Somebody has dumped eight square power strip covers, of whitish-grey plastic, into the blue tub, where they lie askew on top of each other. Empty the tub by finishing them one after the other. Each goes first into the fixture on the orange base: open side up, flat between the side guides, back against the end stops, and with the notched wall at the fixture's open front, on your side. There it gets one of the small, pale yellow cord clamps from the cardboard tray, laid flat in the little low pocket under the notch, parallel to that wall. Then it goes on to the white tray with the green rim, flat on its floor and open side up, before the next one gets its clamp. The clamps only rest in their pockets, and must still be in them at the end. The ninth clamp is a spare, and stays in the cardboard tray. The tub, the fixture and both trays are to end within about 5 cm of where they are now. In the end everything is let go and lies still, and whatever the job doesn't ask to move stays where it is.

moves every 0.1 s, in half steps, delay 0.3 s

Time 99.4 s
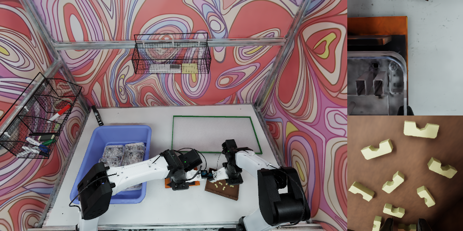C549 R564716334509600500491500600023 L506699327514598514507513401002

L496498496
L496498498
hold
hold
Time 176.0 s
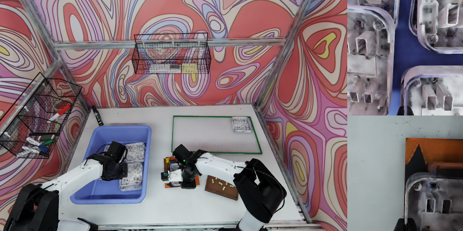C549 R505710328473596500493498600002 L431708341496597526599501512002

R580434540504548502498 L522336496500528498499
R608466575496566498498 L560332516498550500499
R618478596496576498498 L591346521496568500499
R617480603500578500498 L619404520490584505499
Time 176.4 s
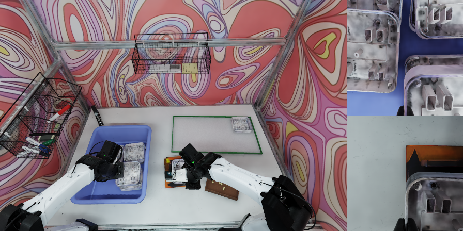C549 R510697328465593511502489599002 L431691340498595532600500507002

R615482605500578502498 L629442519489592509499
R615490605498578502498 L630472515489596511499
R617496607496580502498 L630478513491598511499
R619498604498582502498 L628476513493598511499
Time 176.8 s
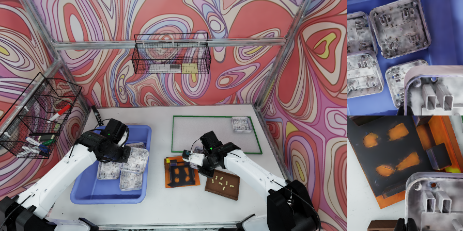C549 R527695342470593520538492592002 L445673347505595532597503478002

R619494606500582502498 L628474513493600511499
R622492608502584502498 L633480519497598510499
R624492608502584502498 L633486521499596510499
R624496610502584502498 L629522521501586508499
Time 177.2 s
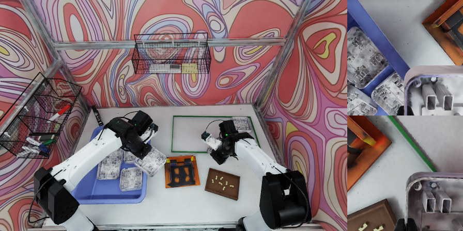C549 R549695360481594528577496564002 L469673352508597521572509431002

R626498612504584502498 L623550522501578506499
R619514606504578500498 L599574504494562501499
R615530601504572500498 L586580493491548495499
R581550568498548498498 L570562477489538489499
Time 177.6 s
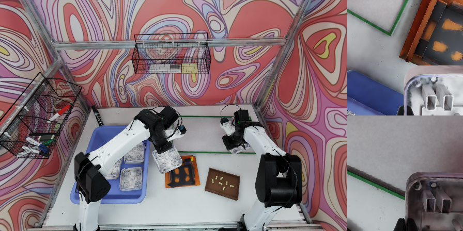C549 R568695378492594533596498527002 L490678358509598518537513408002

R552558539494528499498 L565546465488534485499
R524538516496514496498 L553532464489528487499
R513512513500508496498 L543524469489522489499
R510494515505504493498 L532514479491516491499
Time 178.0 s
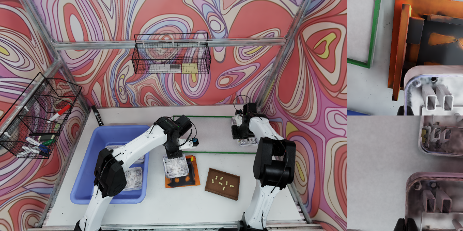C549 R582703389500595532600500499002 L500693356508599511518509402002

R510492517505504493498 L524508481491512493499
R510494515505504493498 L518504484491510493499
R509494513503504494498 L516500484491510493499
R509496511504502496498 L517498486493508491499
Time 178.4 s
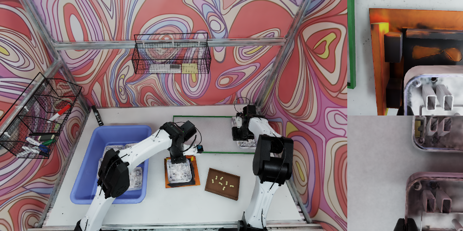C549 R582706389500595530600501498002 L503697353509599508512507401002

R507498507 L515494488493508491499
R502502504 L515492488493508491499
L515490488493508491499
L515490488493506493499
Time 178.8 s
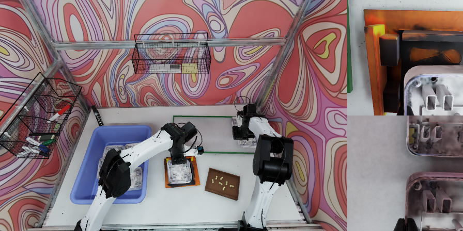C549 R583704391502595532600499496002 L504699352509599507511506401002

L513490491495506492499
L512490497497504494499
L508490499
L506492501
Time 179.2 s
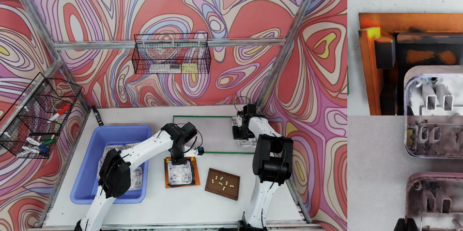C549 R584705391503595532600499496002 L505698351511599504509503400002

hold
hold
hold
hold
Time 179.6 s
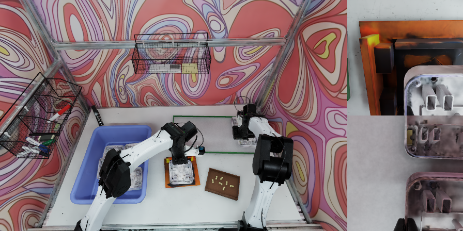C549 R584705391503595532600499496002 L506697351514599504507503400002

R498518498494500501498 L500512504
R498538496488500503498 L505522508
R497548492486500503498 L507532507
R496552484484500504498 L509538509500500502499
R496538482486500503498 L507534507
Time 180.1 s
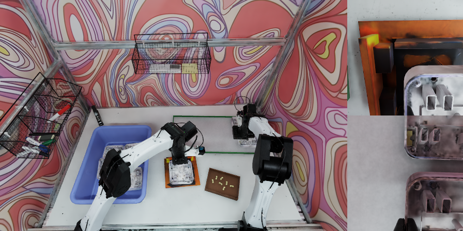C549 R584706392503595531600499496002 L506698351513599503507502400002

R496530484488500503498 L505532506498498502499
R497520486492500501498 L500524504
R495516486492500501498 L498518502
R497516488494500501517 L500510502
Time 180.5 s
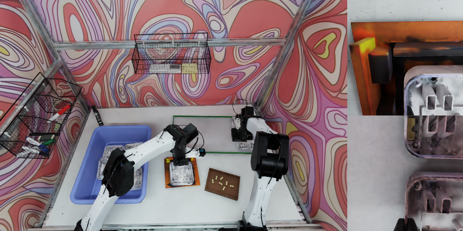C549 R584713391502597526600499496002 L507703352512599502507501400002

R499516486494500501517 L498508502
R499516488494500501512 L498508500
R497514486494500501500 L496508500
R497514488494500501500 L496508500
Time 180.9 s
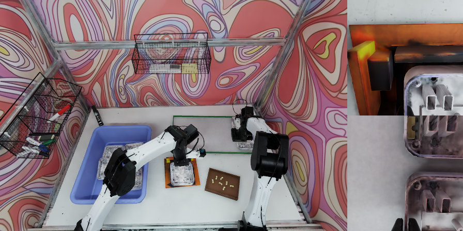C549 R584713391502597526600499496017 L507704352512599502507501400002

R497512488 L496508498
R497504490 L496506500
R497496492498500502500
R498472496504500500500
